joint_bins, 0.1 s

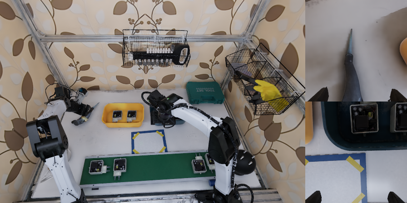R joints 36 113 99 -62 10 38, 367 -75 140, 30 0 -96, -5 -100 -1, 79. L joints 15 127 102 -36 25 36, 535 372 90, 53 -30 -80, -48 -88 2, 75. Camera -107 30 867, 65 -7 -76, -9 -100 2

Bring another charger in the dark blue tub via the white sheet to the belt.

114 138 142 120 124 116 214 128 128 128 128 128 128 202
